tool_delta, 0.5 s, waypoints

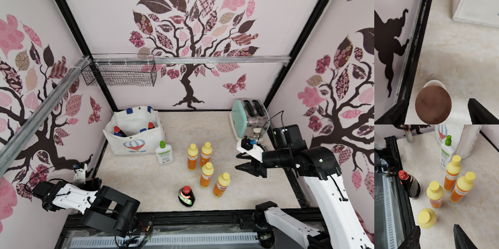R 200 533 262, -72 65 23, 31 1 95, 44. L -459 739 250, -10 81 58, 98 -2 19, 75. Camera 856, 0 76 64, 100 0 0

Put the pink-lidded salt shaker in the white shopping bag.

R500500500500500500501 L498495516502499499499
